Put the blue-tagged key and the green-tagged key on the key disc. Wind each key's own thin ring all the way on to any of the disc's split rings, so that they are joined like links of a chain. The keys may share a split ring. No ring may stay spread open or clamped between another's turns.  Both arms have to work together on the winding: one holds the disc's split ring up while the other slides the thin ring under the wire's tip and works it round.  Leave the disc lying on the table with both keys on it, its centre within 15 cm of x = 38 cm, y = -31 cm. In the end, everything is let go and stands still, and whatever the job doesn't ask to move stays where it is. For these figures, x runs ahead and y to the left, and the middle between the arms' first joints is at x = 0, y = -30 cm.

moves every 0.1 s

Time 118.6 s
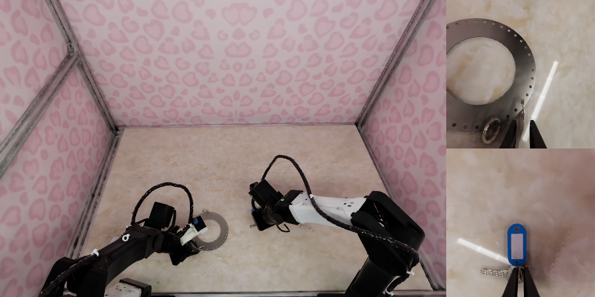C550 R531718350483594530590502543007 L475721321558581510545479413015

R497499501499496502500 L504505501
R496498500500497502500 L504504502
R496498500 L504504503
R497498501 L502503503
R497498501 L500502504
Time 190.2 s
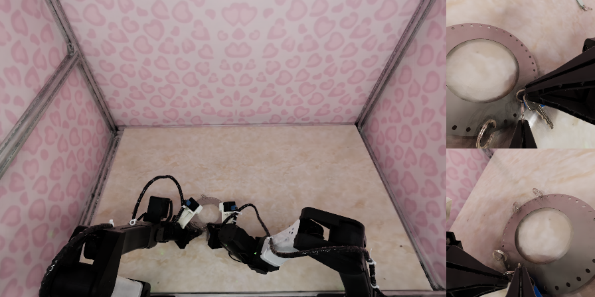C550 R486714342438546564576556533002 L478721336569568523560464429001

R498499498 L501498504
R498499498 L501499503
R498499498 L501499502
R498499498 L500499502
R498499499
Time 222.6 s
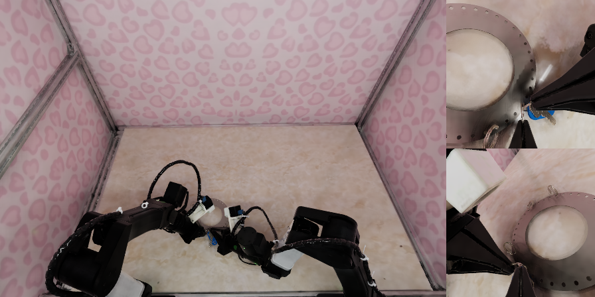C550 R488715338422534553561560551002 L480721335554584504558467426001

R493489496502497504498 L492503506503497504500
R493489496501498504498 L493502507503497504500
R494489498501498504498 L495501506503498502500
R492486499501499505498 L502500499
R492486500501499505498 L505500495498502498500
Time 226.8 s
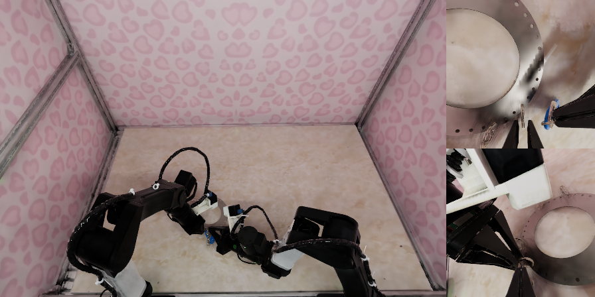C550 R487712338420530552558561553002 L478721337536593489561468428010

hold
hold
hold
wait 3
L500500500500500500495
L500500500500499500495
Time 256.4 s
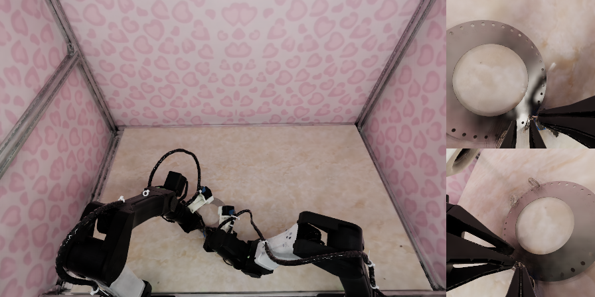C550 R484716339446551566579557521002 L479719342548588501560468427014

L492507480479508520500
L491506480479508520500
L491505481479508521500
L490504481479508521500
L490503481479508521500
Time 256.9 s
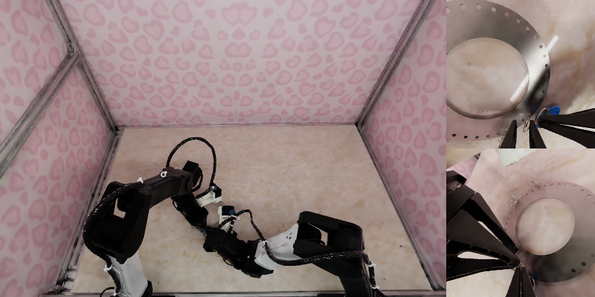C550 R484716339446551566579557521002 L479719342528594482560468427014

L489503481480508521500
L490502482480508521500
L489502481479509522500
L488500480478508522500
L487498478482506517500
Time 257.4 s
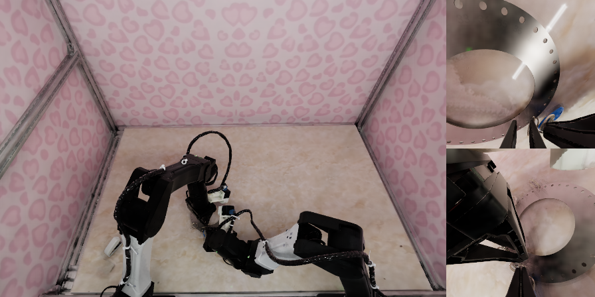C550 R484715339445551567579557521002 L480720344506594466559469425014

L486497477486503512500
L486495476488502509500
L489496479490501507500
L491496481490501506500
L492497482491501505500
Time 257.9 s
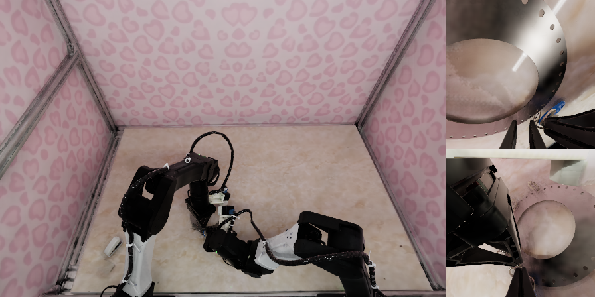C550 R484715339445551566579557521002 L478719342500593462560470426014

L493497483491500504500
L495498484492500503500
L497498486493500502500
L498498487494500502500
L499498490495500501500
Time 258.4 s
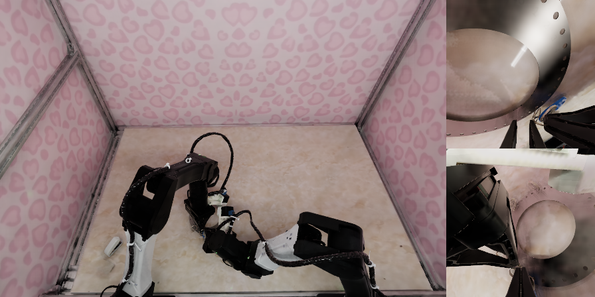C550 R484715338445551566579558522002 L476719340497591459560469427014

R502501502 L500498491496500500500
R502501502 L501500495
R502502502 L502501498
R502502502 L502501500
R502502501 L501503505
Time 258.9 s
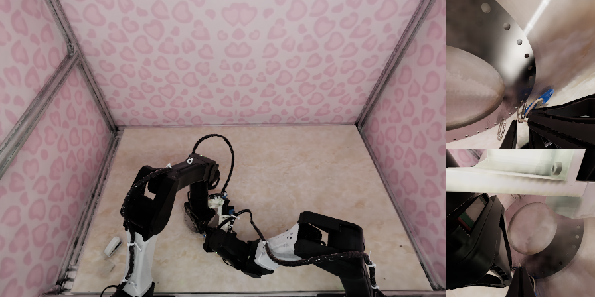C550 R484715339445551566579558521002 L477718336496588453560464429014

R501502500 L499504508504500500500
R500502498 L499504509504500500500
R500502498 L499503509504500500500
R500502499 L499503507503500500500
R500502498 L499502505
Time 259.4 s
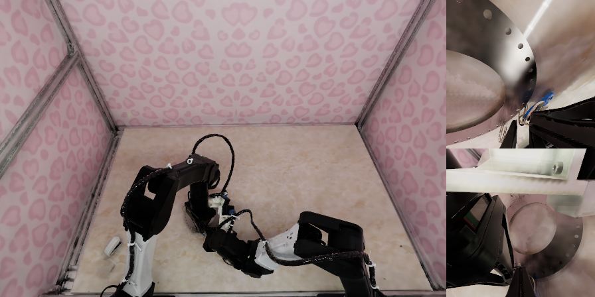C550 R484715339445551567579558521002 L477718337497589454560465428014

R500502498 L499502504
R500502499 L499501502
R500502499 L499501502
hold
hold
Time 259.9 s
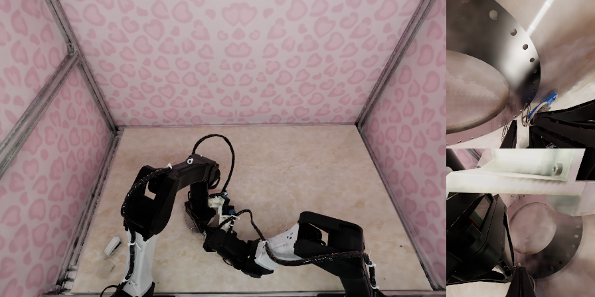C550 R484715339445551567579557521002 L477719338496589455560466427014

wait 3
R500503500
R500504499
R501504498
R501505498
R501505499
R501506499
R501505498
R501505498
R501505498
R501505498
R501505498
R501504498
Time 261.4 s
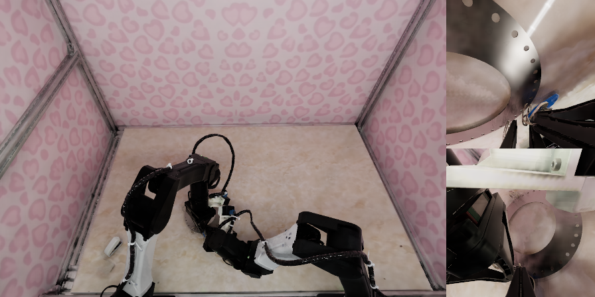C550 R484716340446550567579558521002 L477719338496590456560466427014

R501504498
R501503498
R501503498
R501503498
R501502498
hold
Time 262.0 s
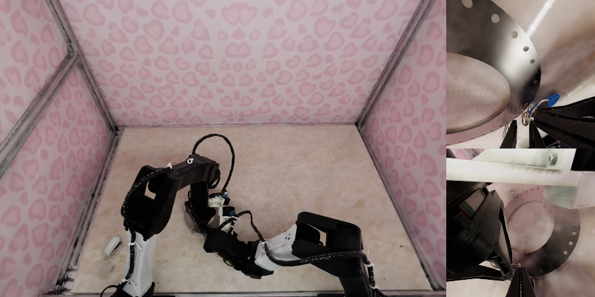C550 R485716339446550567579558521002 L477719338496589456560466427014

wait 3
L500499499
L501499498
L501499498
L501499498
L501499498
L501499498
L501499498
L501499498
hold
hold
L500499499500499500495
L500499499500499500495
L500499499500499500494
L500500500501500500495
hold
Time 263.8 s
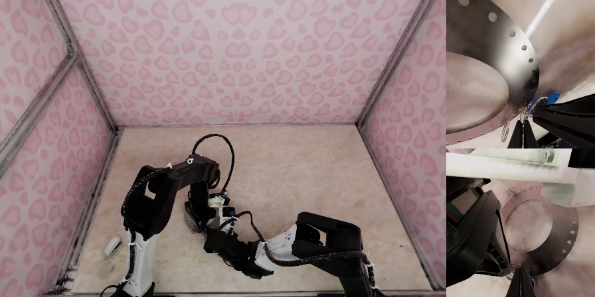C550 R485717339446551567579557521002 L477719338497589455560466428003

hold
hold
hold
L499500501501500500505
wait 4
R499499501499501501499 L499501500505498495500
L499501500509496490500
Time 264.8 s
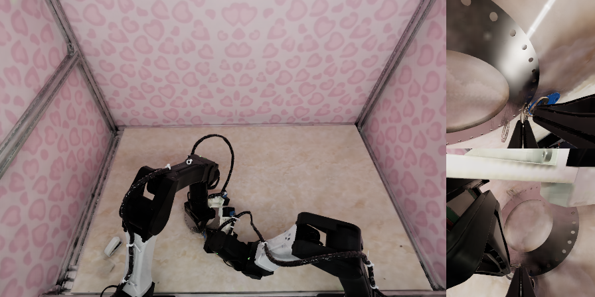C550 R485717339446551567579557521002 L477719337499591458560467427003

R499499501498502501499 L500502500512494485500
R501499503498504501499 L502502501512492483500
R501499503498504500498 L503503503512492482500
R502499504498505500499 L505503505513492481500
R503499505498505500499 L506503506513493481500
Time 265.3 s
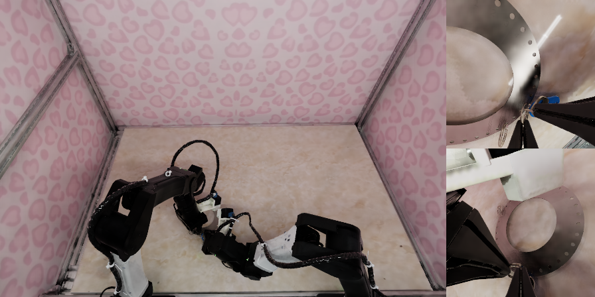C550 R483716337445552565578560519002 L475719335520595474562468428003

R504499505498506500499 L506503506514493480500
R505500505498506499499 L507503507514493480500
R505500505498506499499 L508503507514494480500
R506500505498506499499 L508503507514494480500
R507501505498506498499 L509503507514494479500
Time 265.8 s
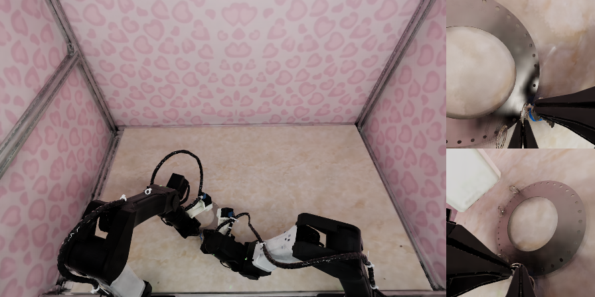C550 R483716337445552565577562515002 L475720335542591494562467429003

R507501505498506498499 L509503507514494479500
R506500505498506498499 L509503507514494480500
R505499505498506499499 L509503506514494480500
R504498504498506500499 L508503505514494480500
R503499503498505500499 L507503505514494481500
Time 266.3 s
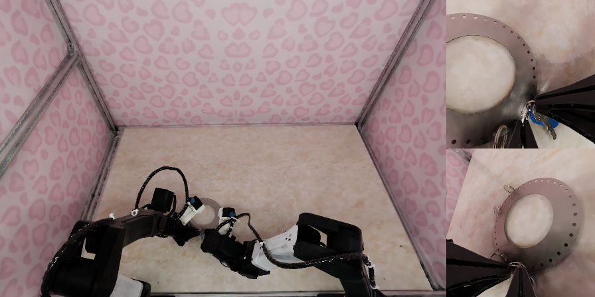C550 R484716338449555566578562509002 L476722336561577516561466429003

R503499503498505500499 L507503504513494481500
R503500503498504500499 L506503504513494482500
R502500502498504500499 L504503503513493482500
R502500502498503499498 L504502503509496487500
R502501501 L503502502505498492500
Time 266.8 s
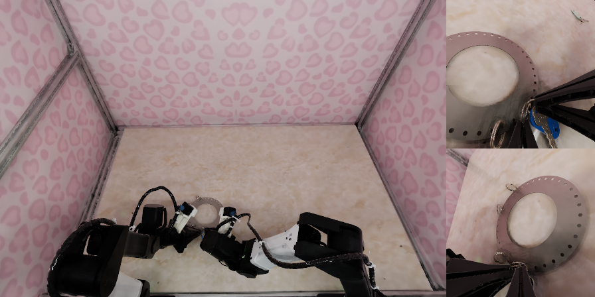C550 R484716339451555567578563505002 L477723337574559533560465429003

R503501502 L502501502501499497500
R502501501 L502502501
R502501500 L502502500
R502501500 L501502500
L501502500
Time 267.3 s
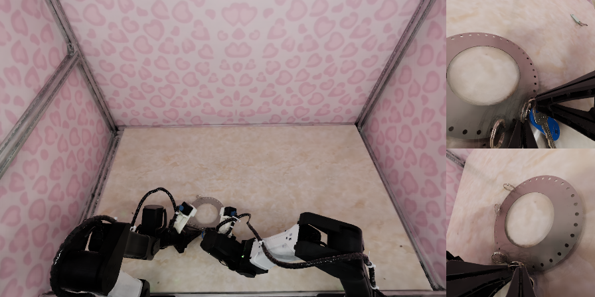C550 R485716339453556568579562503002 L477723337574558534561464429003

L501502500
R498499499 L500502499
R498498499 L500502499
R498498499 L500502499
R498498499 L500502499
R498498499 L500502499
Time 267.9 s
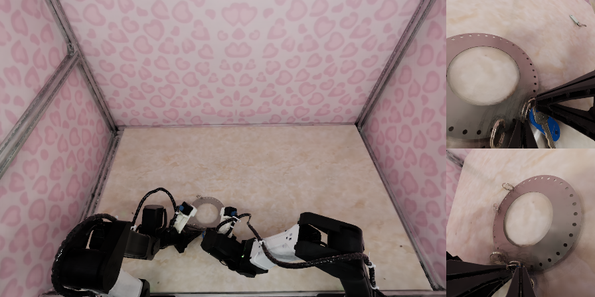C550 R485717339453557568579561503002 L477723337575557534560464429003

R497498499 L500502499
R498498499 L500502499
R498498500 L500502499
R498498500 L500502499
R498498500 L500502499
R498498500 L500502499
R498498500 L500502499
R498499500 L500502499
R498498500 L500502499
R498498500 L500502499
R498498500 L500502499
R499499500 L500502499
L500501499499500501514
L500501499499500501512
R499498501 L499500499495503507507
R500498502 L496500501490504514500
R501498502 L496500500486507519500
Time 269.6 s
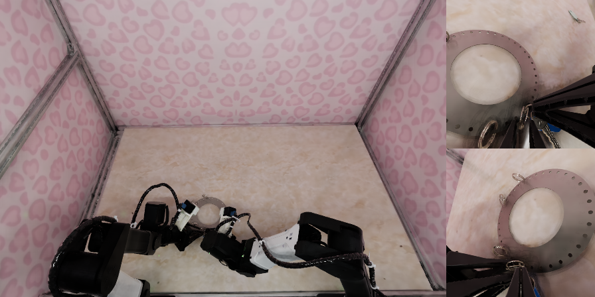C550 R484717338452557566579562504002 L478722338573562528559462429014

R501498502 L495499498485508522500
R501499502 L495499495484509522500
R502499502 L494500492483510522500
R502500502 L494500492483510522500
R502500502 L493501492483510522500
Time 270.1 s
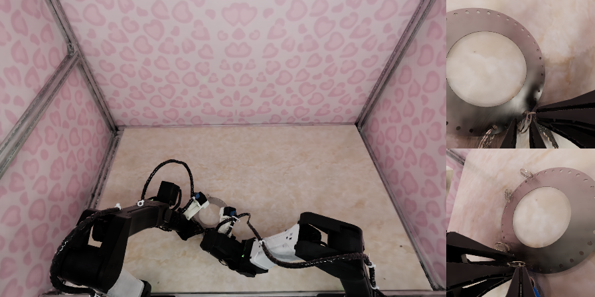C550 R484716338452557566578562504002 L478721338556582506560464429014

R502500501 L493499493483510522500
L494497494484510521500
L494496494484510521500
L494495494484509521500
L493494494484509522500
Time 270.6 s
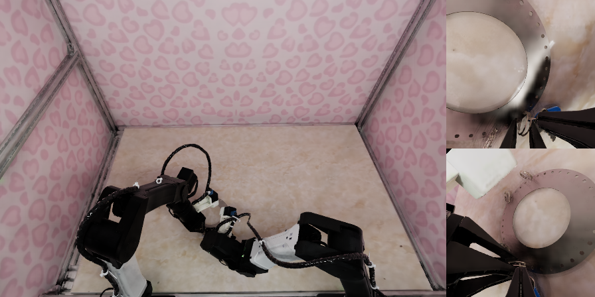C550 R484716339452557567578562504002 L478721339533593483560465428014

L493494495484509522500
L493494495484510522500
L493494495483510521500
L493494495483510521500
L493494495484510521500
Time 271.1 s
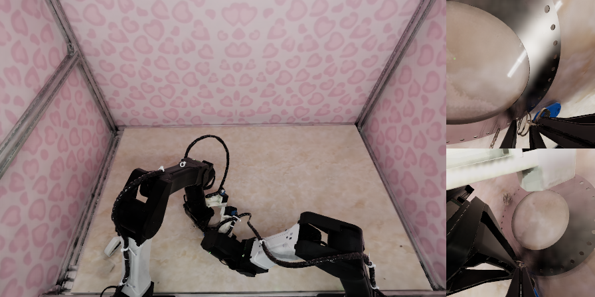C550 R485716339453557568579562503002 L479720339506592461560465428014

L493494495489507516500
L492494495493504510500
R498499500 L493494495496501505500
R498499500 L494493496497500504500
R498499499 L496493496497500503500
